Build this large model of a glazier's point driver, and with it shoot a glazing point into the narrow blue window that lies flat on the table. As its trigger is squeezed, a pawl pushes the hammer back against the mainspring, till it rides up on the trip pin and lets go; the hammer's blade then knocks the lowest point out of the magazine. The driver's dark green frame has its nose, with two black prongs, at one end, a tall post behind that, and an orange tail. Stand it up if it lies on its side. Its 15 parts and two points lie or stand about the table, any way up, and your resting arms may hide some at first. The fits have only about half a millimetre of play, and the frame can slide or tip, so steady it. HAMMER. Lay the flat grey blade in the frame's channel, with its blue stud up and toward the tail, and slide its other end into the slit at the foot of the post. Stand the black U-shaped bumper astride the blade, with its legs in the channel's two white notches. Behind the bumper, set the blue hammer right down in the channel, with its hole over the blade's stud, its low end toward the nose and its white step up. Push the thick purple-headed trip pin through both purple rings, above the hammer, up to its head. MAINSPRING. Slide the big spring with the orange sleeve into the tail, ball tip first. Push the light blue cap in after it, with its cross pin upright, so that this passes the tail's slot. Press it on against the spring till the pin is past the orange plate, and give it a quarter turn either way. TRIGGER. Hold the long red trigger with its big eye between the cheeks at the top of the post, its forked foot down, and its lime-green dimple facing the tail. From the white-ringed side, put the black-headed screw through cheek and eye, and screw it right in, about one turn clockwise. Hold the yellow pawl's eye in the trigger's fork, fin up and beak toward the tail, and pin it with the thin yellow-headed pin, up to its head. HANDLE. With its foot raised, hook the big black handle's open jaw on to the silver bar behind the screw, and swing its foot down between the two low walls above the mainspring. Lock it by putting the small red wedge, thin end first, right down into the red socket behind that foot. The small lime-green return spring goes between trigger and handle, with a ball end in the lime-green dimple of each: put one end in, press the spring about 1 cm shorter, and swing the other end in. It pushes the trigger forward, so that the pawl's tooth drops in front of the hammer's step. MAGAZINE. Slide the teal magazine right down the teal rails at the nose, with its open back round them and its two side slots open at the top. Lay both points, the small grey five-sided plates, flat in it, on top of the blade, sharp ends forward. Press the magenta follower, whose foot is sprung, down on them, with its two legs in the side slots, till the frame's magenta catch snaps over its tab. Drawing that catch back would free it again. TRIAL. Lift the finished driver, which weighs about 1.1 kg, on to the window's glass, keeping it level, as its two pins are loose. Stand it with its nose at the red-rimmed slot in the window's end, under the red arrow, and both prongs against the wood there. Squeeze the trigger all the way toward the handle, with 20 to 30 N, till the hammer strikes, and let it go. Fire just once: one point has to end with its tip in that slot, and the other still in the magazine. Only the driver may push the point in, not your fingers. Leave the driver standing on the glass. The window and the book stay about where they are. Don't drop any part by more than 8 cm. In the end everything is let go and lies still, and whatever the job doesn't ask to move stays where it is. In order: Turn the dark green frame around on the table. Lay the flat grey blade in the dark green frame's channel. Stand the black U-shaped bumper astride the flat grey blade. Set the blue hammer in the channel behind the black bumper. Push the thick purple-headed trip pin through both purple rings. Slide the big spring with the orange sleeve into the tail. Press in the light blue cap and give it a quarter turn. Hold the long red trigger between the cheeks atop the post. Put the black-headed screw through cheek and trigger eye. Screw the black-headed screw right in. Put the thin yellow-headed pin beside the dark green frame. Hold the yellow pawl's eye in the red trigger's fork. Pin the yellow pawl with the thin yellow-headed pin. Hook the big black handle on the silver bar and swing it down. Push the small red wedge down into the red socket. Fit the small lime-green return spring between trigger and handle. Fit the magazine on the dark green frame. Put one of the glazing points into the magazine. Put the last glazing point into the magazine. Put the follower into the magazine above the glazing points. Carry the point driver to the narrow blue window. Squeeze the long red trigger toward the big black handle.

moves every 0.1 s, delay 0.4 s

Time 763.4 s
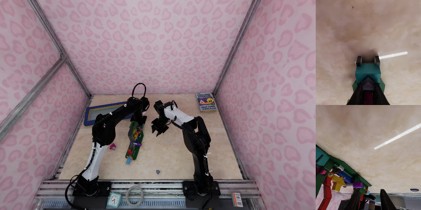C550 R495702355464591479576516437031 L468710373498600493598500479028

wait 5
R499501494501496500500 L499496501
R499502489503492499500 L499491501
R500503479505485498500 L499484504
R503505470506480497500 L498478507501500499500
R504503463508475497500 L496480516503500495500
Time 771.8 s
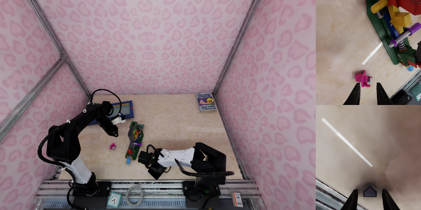C550 R501719301500600501566499576037 L432697349525596486568472433026

R500499500500500499482
R499499499500500499482
R499499499500500499482
hold
hold
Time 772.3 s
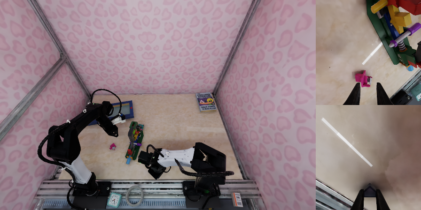C550 R501719301500600501566499576019 L432697349525596486568472433026

hold
hold
R500493501
R500486501
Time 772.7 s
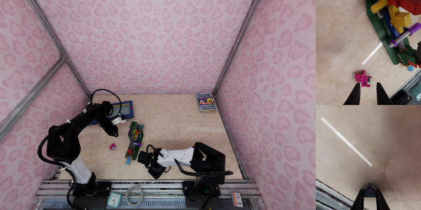C550 R501719301501600501566499576019 L432697349525596486568472433026

R499477504500503501490
R499470507500506501490
R498474518501513502490
R498481527501519502490
R499490534501524501490
R498496536500525500490
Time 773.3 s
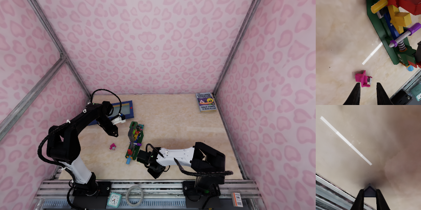C550 R501715301502600501566498575019 L432697349525596486568472433026

R497500536500526500490
R496500536500526500490
R495499536501527501490
R494498537501527501490
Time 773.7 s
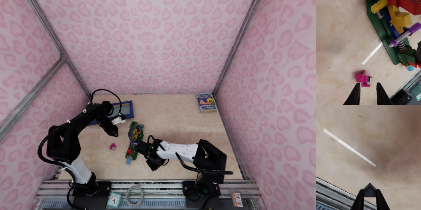C550 R499711311501600502581499559019 L432697349525596486568472433026

R495498535501526501490
R496498531501524501490
R498499525501520501490
R499501519500517500490
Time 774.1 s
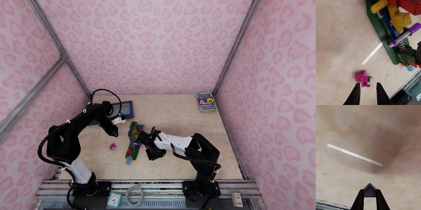C550 R497711324501600501594498535019 L432697349525596486568472433026

R499503516500514500490
R499503514500511500490
R500503512500509500490
R499501510501508501490
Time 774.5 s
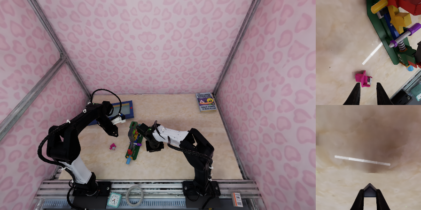C550 R496712332501600502599499514019 L432697349525596486568472433026

R499503508501506501490
R499505506501504501490
R498507506501503501490
R498506505
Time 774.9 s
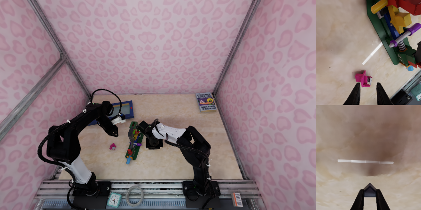C550 R496713336502600501600498504019 L432697349525596486568472433026

R499503505
R499501504
R500501503
R500501503
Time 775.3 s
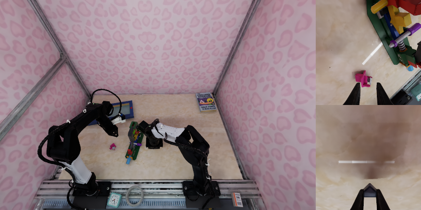C550 R496715336502600501600498502019 L432697349525596486568472433026

R500501503
R501501502
hold
hold
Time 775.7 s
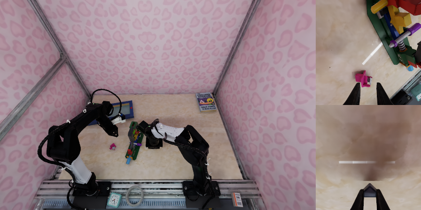C550 R495715337502600501600498501019 L432697349525596486568472433026

R502501499
R502501499
hold
hold
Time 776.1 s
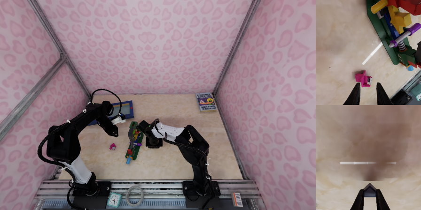C550 R495715338501600502600499500019 L432697349525596486568472433026

hold
R500501499
R499503498501499500490
R498506498
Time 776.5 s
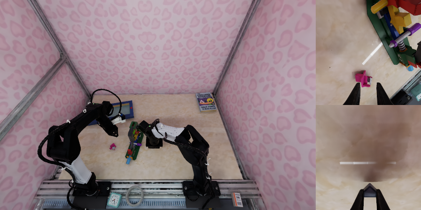C550 R495715337501600502600499500019 L432697349525596486568472433026

R498508499
R497506500
R497506501
R497506500
R497507499
R498507498
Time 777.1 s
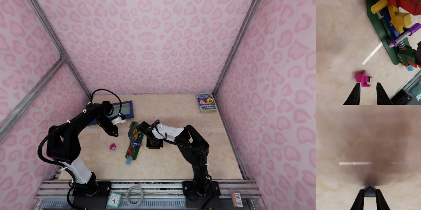C550 R496717337501600502600499500019 L432697349525596486568472433026

R498505498
R499504499
R499503499
R499503499
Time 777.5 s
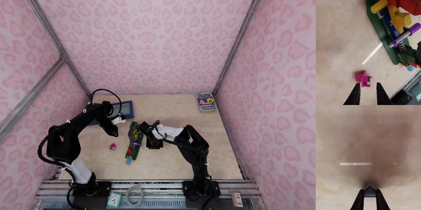C550 R496718337501600503600499500019 L432697349525596486568472433026

R499503498
R499502499
hold
hold
hold
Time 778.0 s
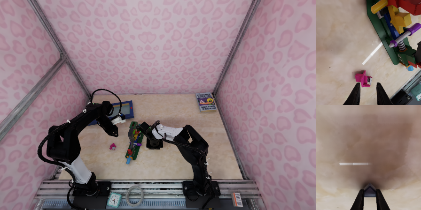C550 R496719338501600503600499500019 L432697349525596486568472433026

R500500500501500500514
R500500500501500500514
R500500500501500500512
hold
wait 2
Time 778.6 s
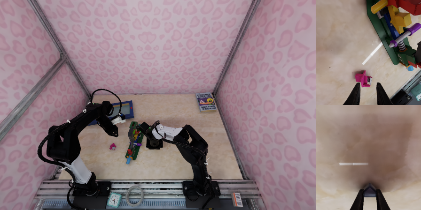C550 R496719338501600503600499500031 L432697349525596486568472433026

hold
hold
hold
hold
R500494500 L503490502502498500500
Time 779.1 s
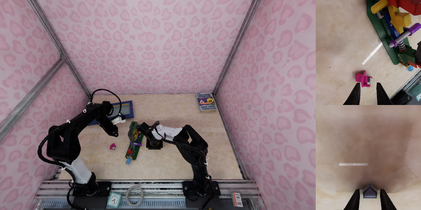C550 R496719338501600503600499500031 L432697349525596486568472433026

R500490499 L506481504504497499500
R500484499 L509467508507494498500
R500478499 L511457510510492497500
R498472501 L513449509512491496500
R496473503502500502500 L510460505509493496500
R496473502504501505500 L510461504508493496507
R498475499506502506500 L510461505507492496507
